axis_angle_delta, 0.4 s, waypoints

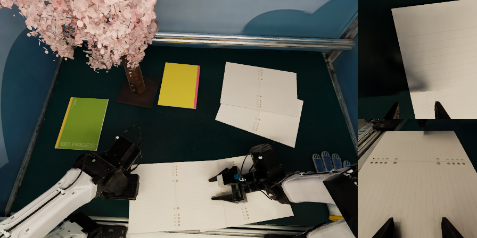R 156 -58 17, -14 89 -42, 99 14 -2, 55. L 131 209 34, -1 -14 -99, -2 -99 14, 40. Camera 5 54 781, 46 2 -89, 5 -100 1

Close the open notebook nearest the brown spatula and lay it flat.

right position: -0.8 -1.2 -2.7; rotation: -0.85 0.45 -0.29 8.7; gripper: 5.6
left position: -0.6 0.2 -0.5; rotation: -0.15 0.91 -0.39 1.0; gripper: 4.0
